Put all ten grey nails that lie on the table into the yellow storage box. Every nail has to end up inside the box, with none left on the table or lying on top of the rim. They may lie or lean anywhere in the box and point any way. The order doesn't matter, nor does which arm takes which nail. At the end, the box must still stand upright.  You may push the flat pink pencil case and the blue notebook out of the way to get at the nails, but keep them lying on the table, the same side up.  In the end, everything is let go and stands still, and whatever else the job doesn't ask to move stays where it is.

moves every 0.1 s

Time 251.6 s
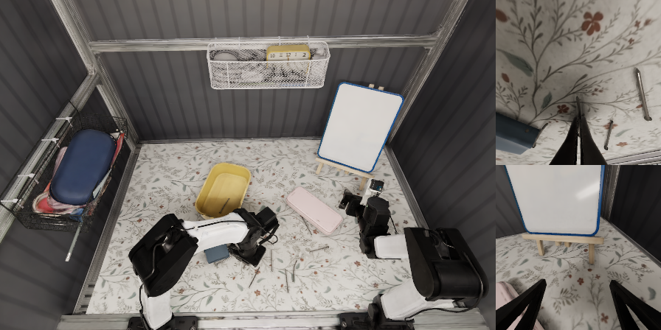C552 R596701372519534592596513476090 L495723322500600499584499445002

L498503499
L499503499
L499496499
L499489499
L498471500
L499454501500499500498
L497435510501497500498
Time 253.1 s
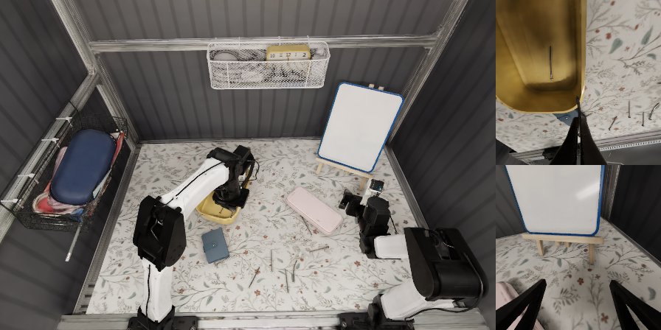C552 R596701372519534592596513476090 L483698358501600500594499467002

L479522539498499501498
L485528531
L490531531501501499498
L493528528503501499498
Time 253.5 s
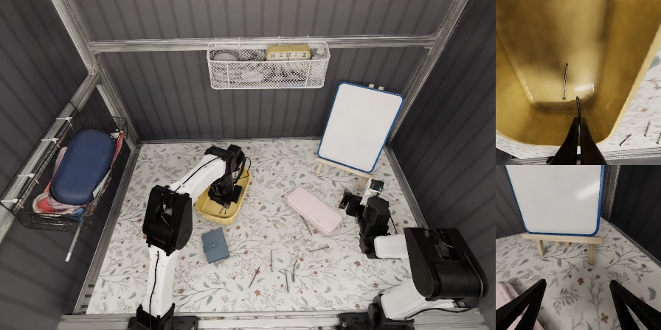C552 R596701372519534592596513476090 L477709366498600496595500469002

L494526527504501498498
L496518521503501498498
L497512516
L498505509
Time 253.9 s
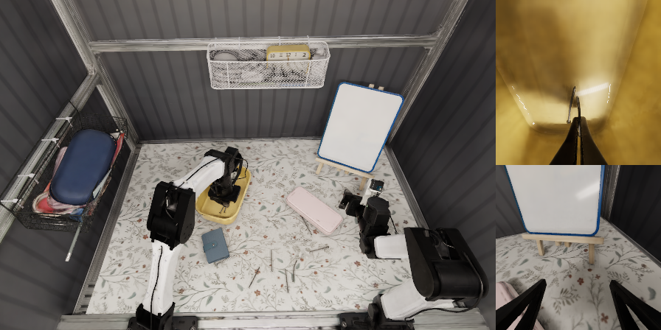C552 R596701372519534592596513476090 L476718372499600498595500470002

L499499506
L499495505
L499495504
L498495503
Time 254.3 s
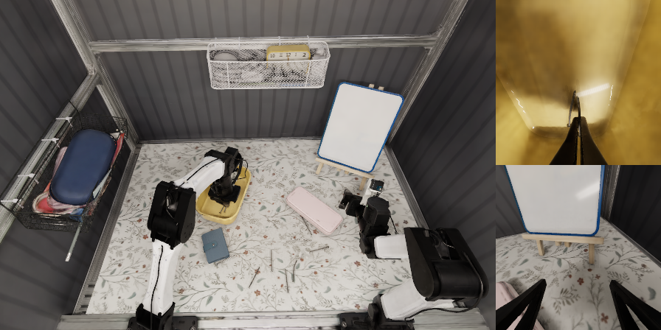C552 R596701372519534592596513476090 L476718373500600498595500469002

L499495503
L499495502
L500496501
L500498499
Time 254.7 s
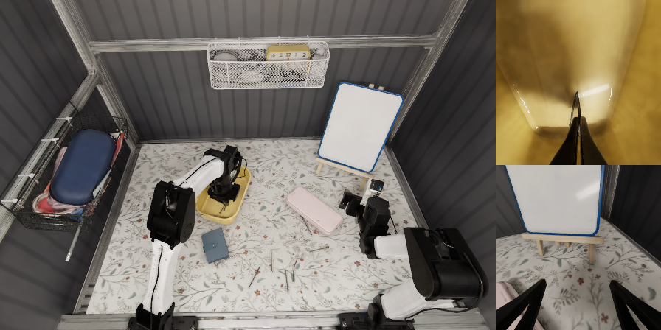C552 R596701372519534592596513476090 L475717374500600499595500469002

L500499498
hold
hold
hold
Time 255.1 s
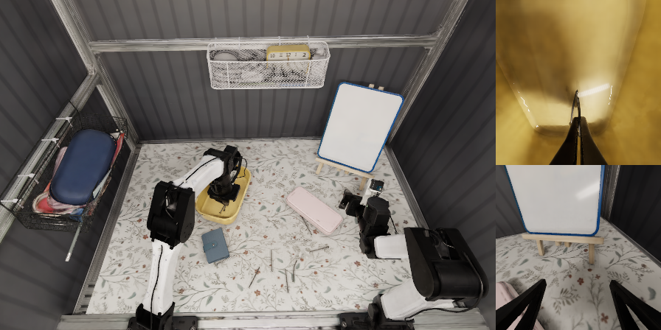C552 R596701372519534592596513476090 L475717374500600499595500469002

hold
hold
L501499500500500500527
L500498500500500500527
L502492499501499500519
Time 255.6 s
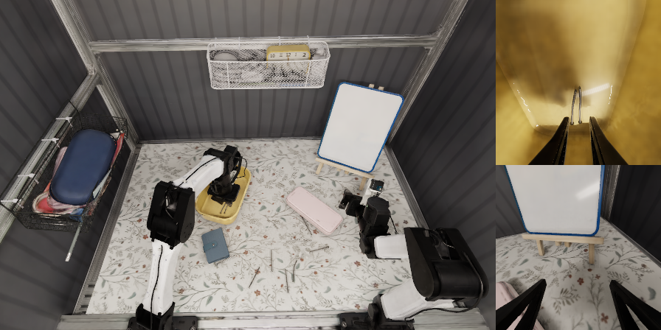C552 R596701372519534592596513476090 L475717374500600498595500469027

L503487498
L505469495504499499500
L508452493506498498500
L512436488508497496500
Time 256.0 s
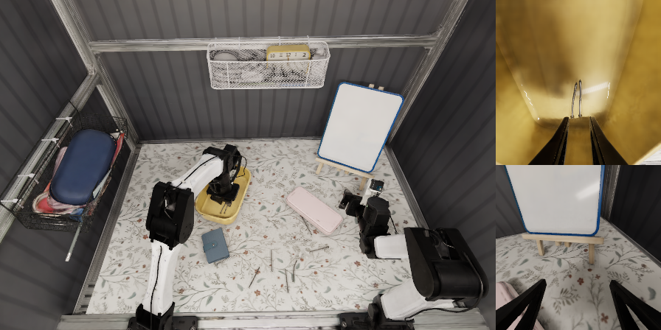C552 R596701372519534592596513476090 L475713372500600498595500470027

L518423484510497496500
L528429469509496496500
L535442456506494497500
L540470443502491499500
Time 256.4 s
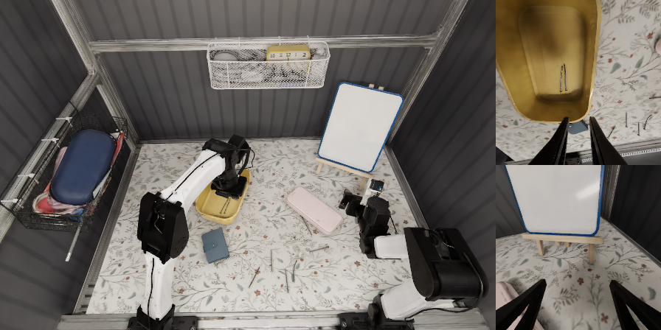C552 R596701372519534592596513476090 L485693364505600507596498471027

L541492436498489501500
L541508434496487502500
L542512438497485502500
L542511441499484501500
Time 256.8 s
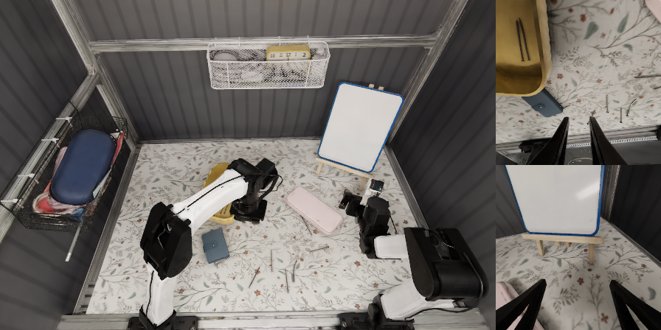C552 R596701372519534592596513476090 L499697342500600499597500477027

L543509444501484500500
L541513449502484499500
L538518454502484499500
L525529470502485498500
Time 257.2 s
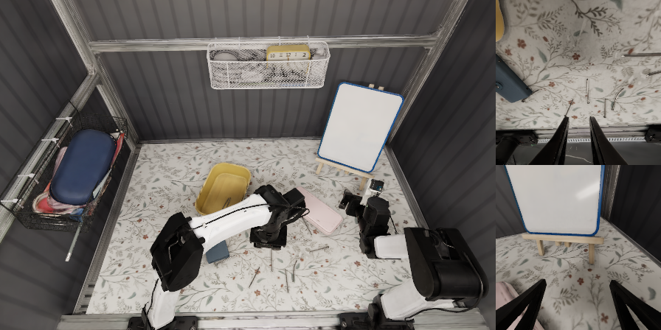C552 R596701372519534592596513476090 L512702324498600498599502486027

L515540485502487498500
L507543496502491499500
L505540503502493498500
L506533504503496498500
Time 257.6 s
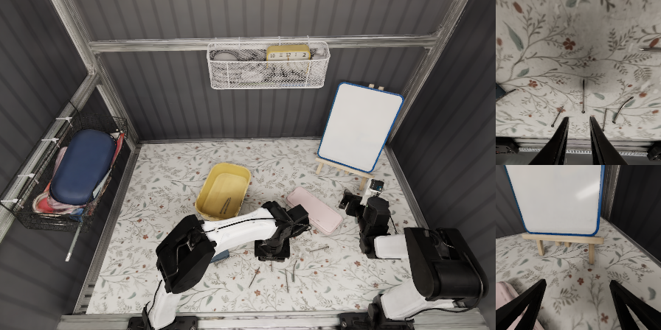C552 R596701372519534592596513476090 L513713320497600497600503493027

L505528503502498498500
L504523503502498498500
L502521502
L501518501
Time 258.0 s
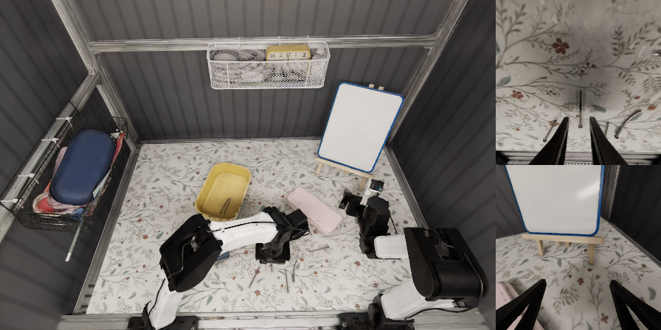C552 R596701372519534592596513476090 L514720321499600498600501494027

L500515501
L499511500
L498508500
L497507499
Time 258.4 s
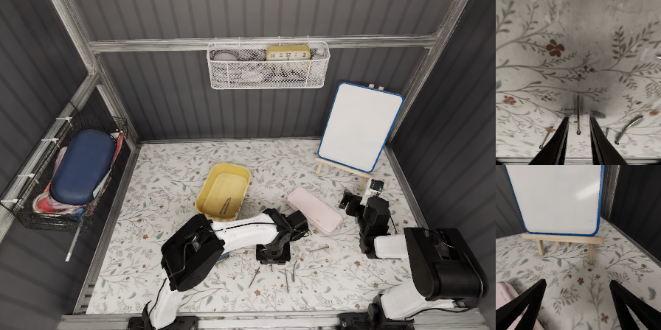C552 R596701372519534592596513476090 L515722321500600499600500494027

L497506499
L497506499
L496506499
L496505499
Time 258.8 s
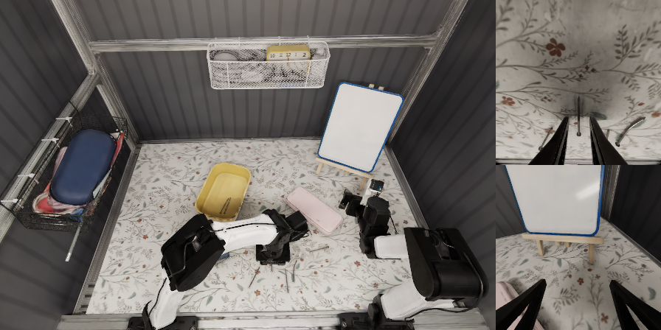C552 R596701372519534592596513476090 L515723321500600499600500495027

L498504499
L499502500
L499502500
L499502500
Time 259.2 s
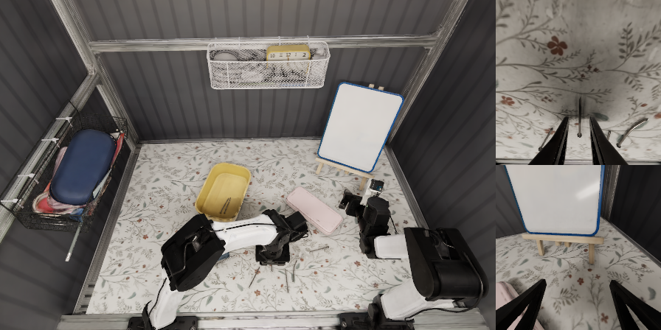C552 R596701372519534592596513476090 L514723321500600499600500496027

L499502500
L499502500
L499502500
L498502500
L498502500
L498502500
L498502500
L498502500500501501472
L498502500500500501472
L498502499500500501489
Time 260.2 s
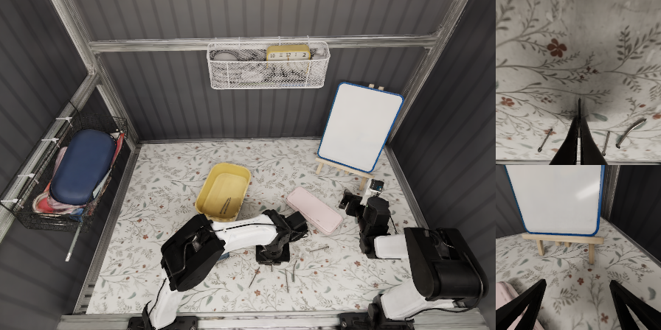C552 R596701372519534592596513476090 L515723321500600499600500496002

L498502499
L498502499
L498502499
L498495499
L498489499
L496471502500502501498
L494453504
L488437516501505500498
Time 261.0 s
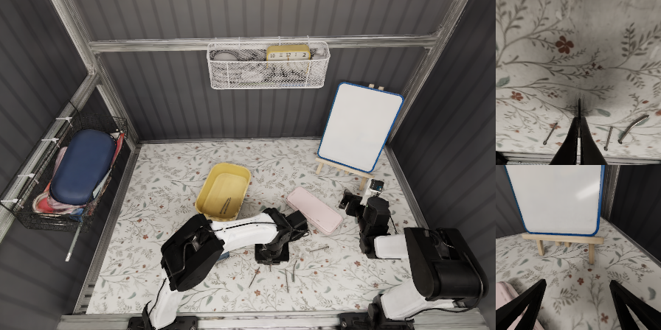C552 R596701372519534592596513476090 L513720321497600498600503495002

L483425528503506497498
L469427542505508496498
L458432549506510496498
L452441554506512497498
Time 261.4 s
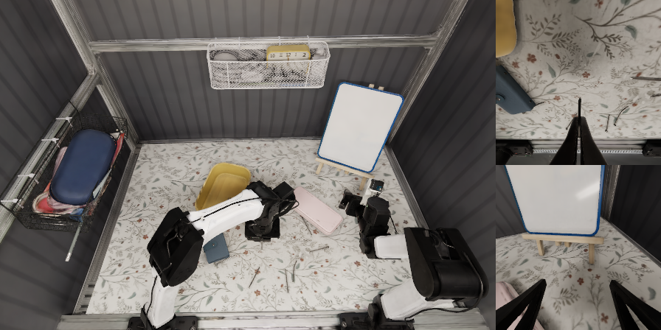C552 R596701372519534592596513476090 L507706333500600500600500493002

L452447555506514497498
L455453555507515496498
L456459554506516496498
L461478549504515498498
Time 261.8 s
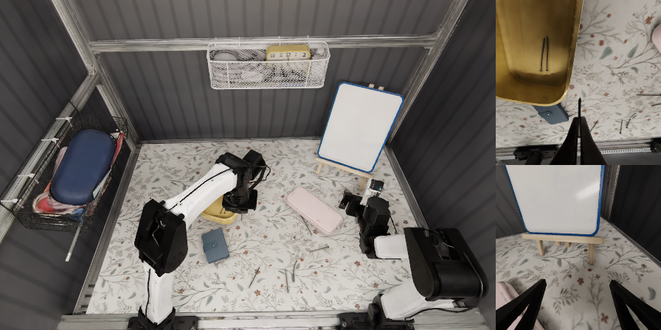C552 R596701372519534592596513476090 L489695356503600506599498486002

L466496544502514499498
L475518533498513501498
L482527527497511500498
L489528526499509499498
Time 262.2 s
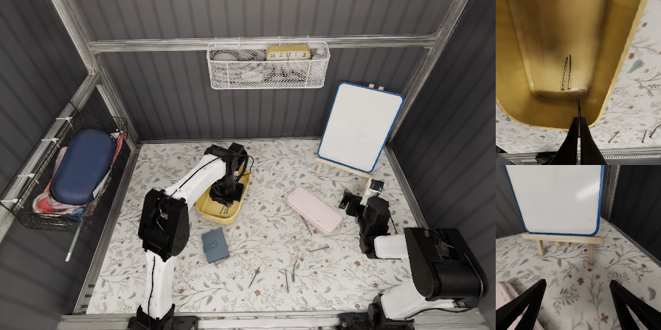C552 R596701372519534592596513476090 L479704365499600500598501479002

L493526526501507498498
L495523524501506497498
L496522522501505497498
L498514518501504497498
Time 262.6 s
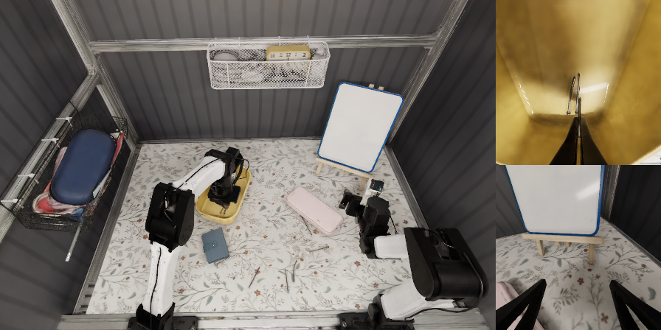C552 R596701372519534592596513476090 L475715370497600497597502475002

L500505516502503497498
L504495513504503496498
L505489512505502496498
L506486511505502496498
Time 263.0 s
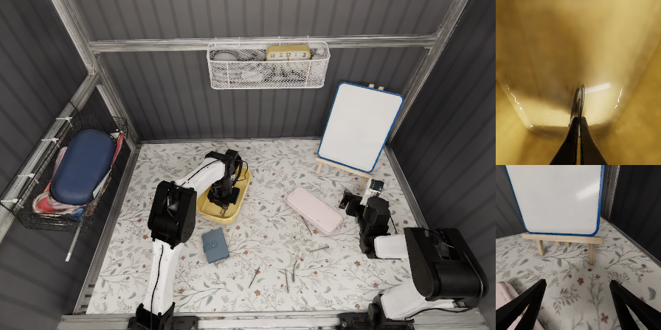C552 R596701372519534592596513476090 L474720371497600496596502474002

L505486510504501496498
L505486509503501496498
L505486508503501496498
L504487507503501497498
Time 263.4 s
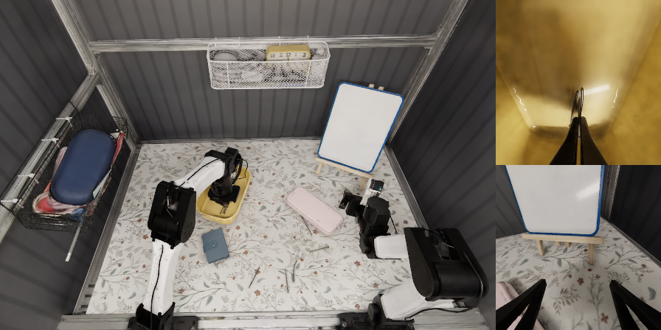C552 R596701372519534592596513476090 L475718373498600498596501473002

L502491503
L502493501
L501494500
L501494500
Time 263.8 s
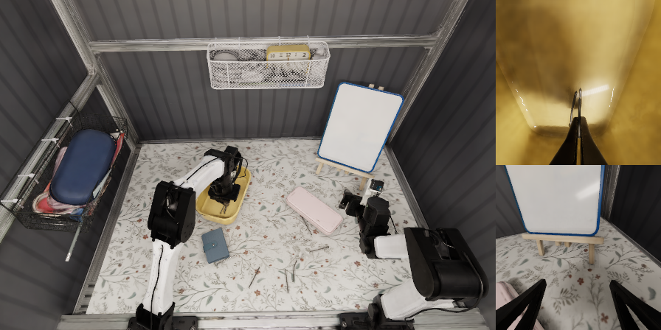C552 R596701372519534592596513476090 L475718374499600499596500473002

L500496499
L500496500
L500496501
L500496501
L500496501
L500497501
L500497501
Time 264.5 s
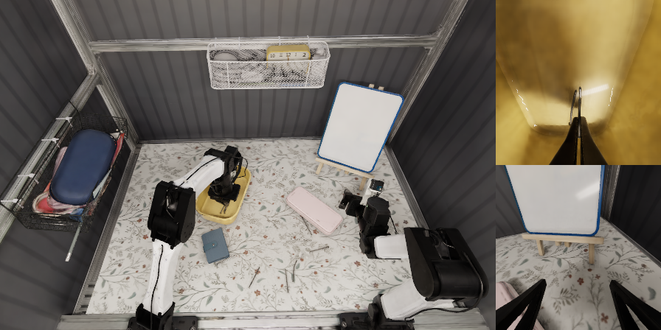C552 R596701372519534592596513476090 L475717374499600498596500473002

L500498500
hold
hold
hold
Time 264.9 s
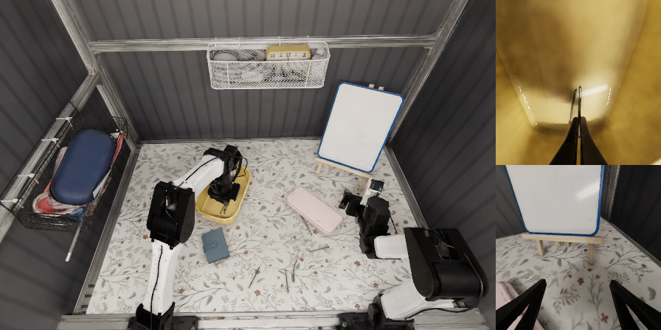C552 R596701372519534592596513476090 L475716374500600499596500473002

hold
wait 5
L500501500500500500527
L500500500500500500527
L500494498500500500518
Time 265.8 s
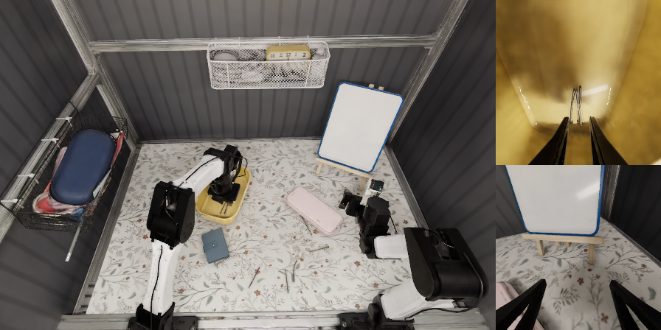C552 R596701372519534592596513476090 L475716374500600499596500473027

L501488497501500500500
L503470493503501499500
L504453488505501498500
L507441480505502498500
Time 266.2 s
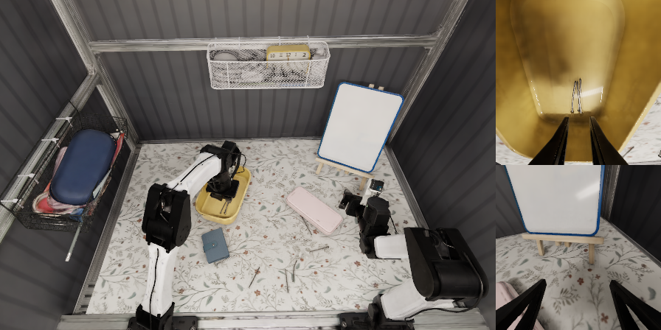C552 R596701372519534592596513476090 L475707373502600504596499473027

L509437473505502498500
L517451456502504499500
L523464443500505500500
L526488430497506502500
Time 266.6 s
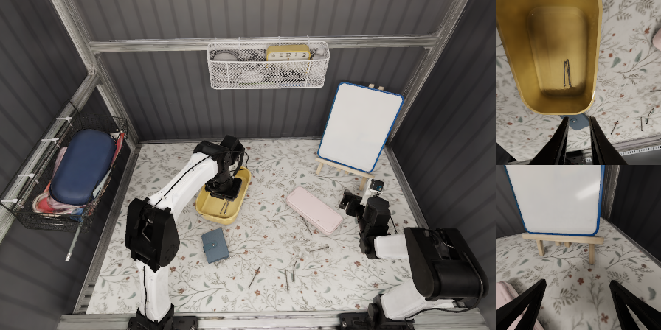C552 R596701372519534592596513476090 L479691364506599510595498469027

L527506425495506504500
L527518425494505504500
L528521429496504504500
L529520433498504503500
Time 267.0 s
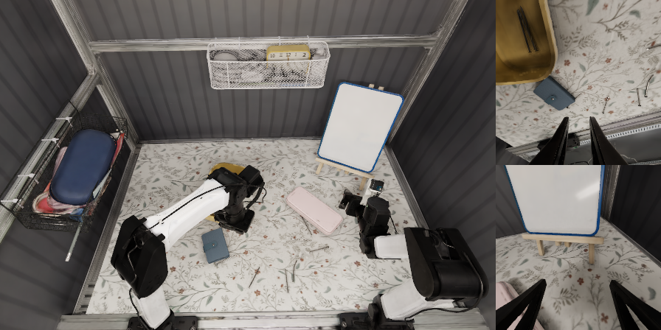C552 R596701372519534592596513476090 L488694333502600501591499458027

L530519435499503502500
L529522439499503502500
L527527443499502502500
L519537461
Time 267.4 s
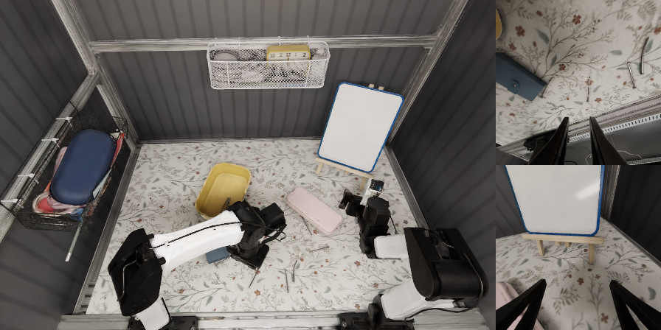C552 R596701372519534592596513476090 L496701312499600499586500450027

L513545478500499500500
L509544493
L509542501501498498500
L510537503
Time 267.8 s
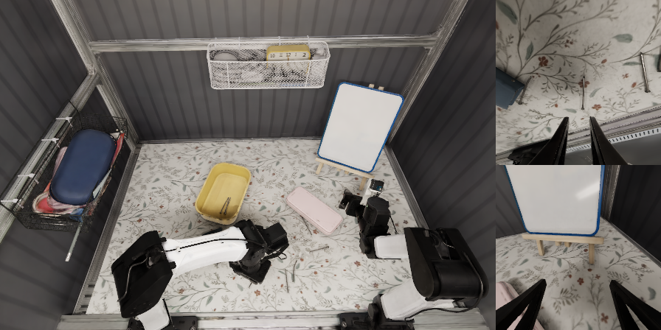C552 R596701372519534592596513476090 L497712307499600499587500450027

L508535503
L507530502
L505527501
L503523499
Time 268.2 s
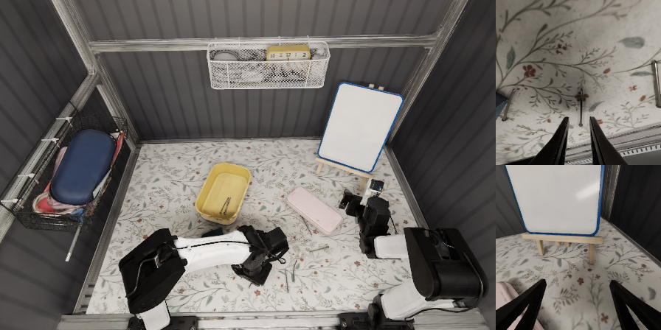C552 R596701372519534592596513476090 L499719308501600500587499451027

L502520499
L501516498
L500513498
L499512497499500503500
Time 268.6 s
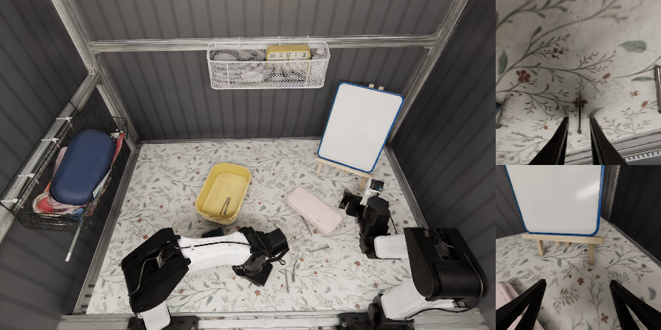C552 R596701372519534592596513476090 L500721309502600501587498451027

L498511497498500503500
L497511496498500504500
L497511497498500504500
L498509497498500503500
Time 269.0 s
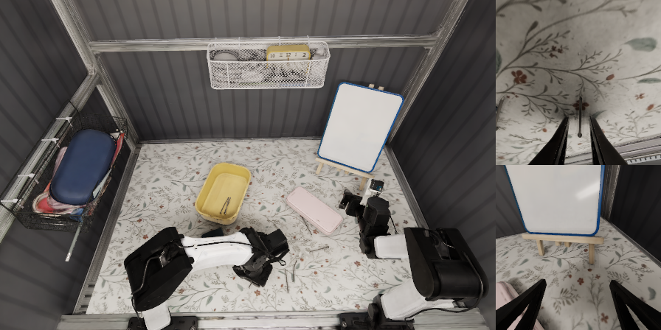C552 R596701372519534592596513476090 L499722308501600500587499451027

L499505498
L499503499
L499503499
L499503500
L499503499
L499503499
L499503499
L499503499
L499503499
L499503499
L499503499
L499503499500500501472
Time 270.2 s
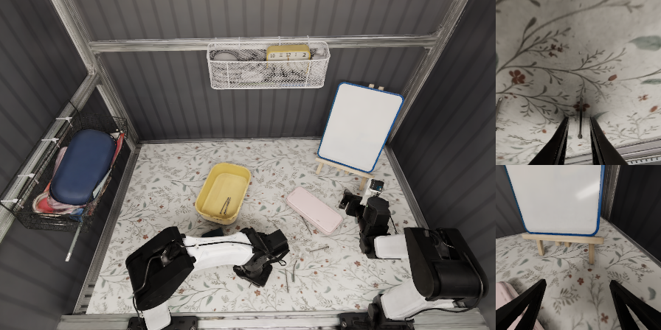C552 R596701372519534592596513476090 L499723308500600500587500451019

L499503499500500501472
L499503499500500501489
L499503499
L499502499
L498502499
L499496499
L499489499
L497471503
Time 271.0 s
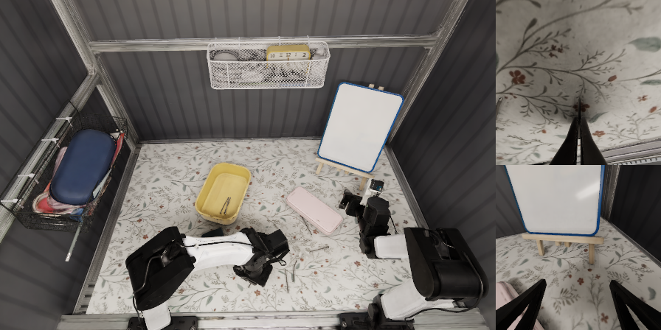C552 R596701372519534592596513476090 L499723308500600500587500451002

L496452507500499501498
L493438523
L489429537502498497498
L477437555503498497498
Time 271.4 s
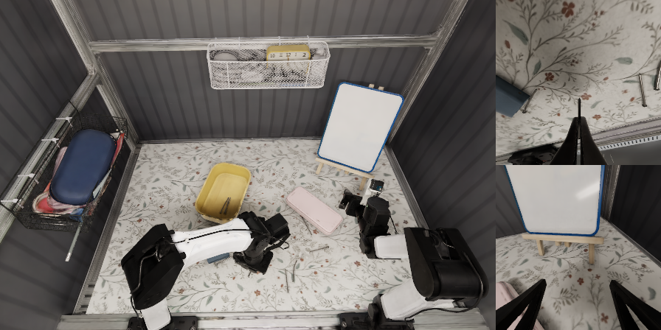C552 R596701372519534592596513476090 L499710316500600500589500455002

L469448563502499499498
L466458567502501499498
L467465569502502500498
L468472569502503501498
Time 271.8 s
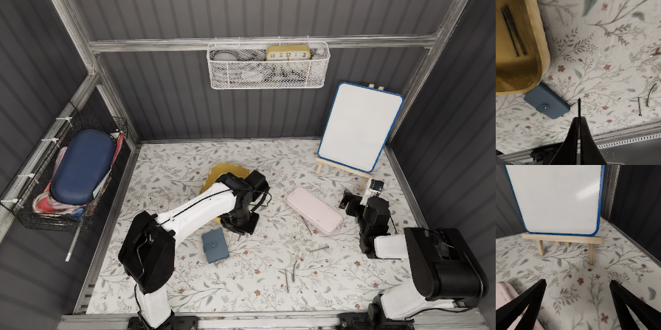C552 R596701372519534592596513476090 L491700337502600502592499461002

L469474568502504501498
L470483565501504500498
L471492561501504500498
L475508550499504501498
